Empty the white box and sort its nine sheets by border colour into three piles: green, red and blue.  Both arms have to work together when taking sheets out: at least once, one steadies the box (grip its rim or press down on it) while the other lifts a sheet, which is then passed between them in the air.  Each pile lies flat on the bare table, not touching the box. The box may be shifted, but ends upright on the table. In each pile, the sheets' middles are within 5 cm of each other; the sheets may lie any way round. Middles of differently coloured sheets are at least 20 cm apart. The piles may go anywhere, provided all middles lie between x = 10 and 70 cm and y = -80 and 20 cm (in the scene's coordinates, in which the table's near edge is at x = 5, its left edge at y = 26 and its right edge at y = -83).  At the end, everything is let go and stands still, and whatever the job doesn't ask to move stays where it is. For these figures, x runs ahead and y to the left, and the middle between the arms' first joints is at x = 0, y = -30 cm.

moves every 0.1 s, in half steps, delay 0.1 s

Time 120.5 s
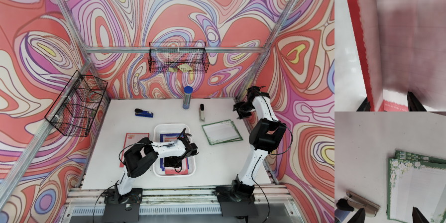C550 R616688398491596527525529408059 L497715320464593500593536502040

L483514495495500485491
L486512496495500481491
L488510497495502476491
L490508498496502474491
L493506497496502472491
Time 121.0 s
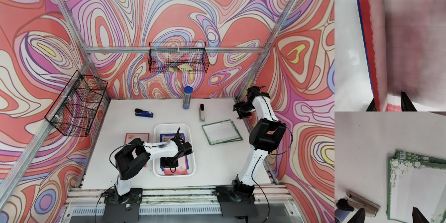C550 R616688398491596527525529408059 L494716320475597500597525503024

L494504498497502471491
L494502498497504466491
L496500498498504469493
L499498497497504471495
L503474499498506480495
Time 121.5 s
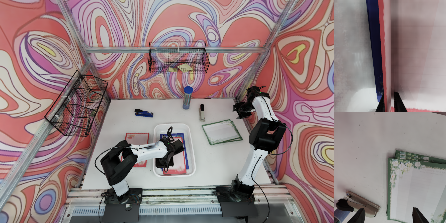C550 R616688398491596527525529408059 L491717320492600500600508504008

L503448499499506487495
L499412497499506491500
L496382498501504492500
L494360500502502490500
L485356494502502490500
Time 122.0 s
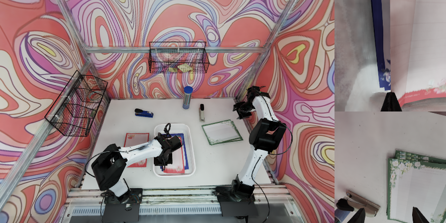C550 R616688398491596527525529408059 L491705320499600502600501503001

L477360488500502494500
L474364485500504496500
L474378485500504496500
L474392485
L475430483
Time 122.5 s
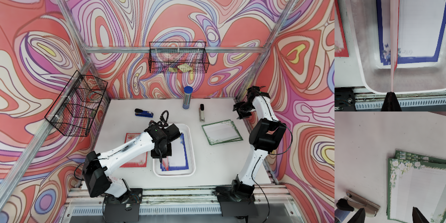C550 R616688398491596527525529408059 L491680322505600506600495503001

L481458483
L485480485
L491484490
L496482494500504494500
L498482495501504492500
